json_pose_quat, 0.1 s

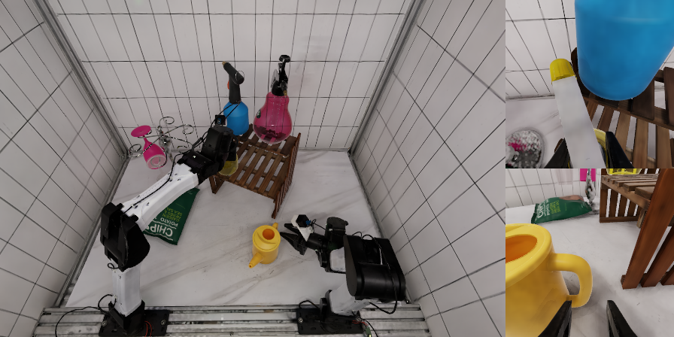R 273 -186 72, 50 83 -25, 85 -52 -2, 33. L 509 34 284, 90 -5 -44, -6 -100 -1, 29. Camera -126 -59 887, 65 -1 -76, -1 -100 0
{"right": {"position": [0.273, -0.186, 0.072], "rotation": [0.306, -0.691, -0.383, -0.531], "gripper": 0.033}, "left": {"position": [0.509, 0.034, 0.284], "rotation": [0.012, 0.848, -0.031, 0.529], "gripper": 0.029}}

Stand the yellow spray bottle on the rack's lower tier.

{"right": {"gripper": 0.034}, "left": {"rotation": [0.012, 0.848, -0.030, 0.529], "gripper": 0.016}}
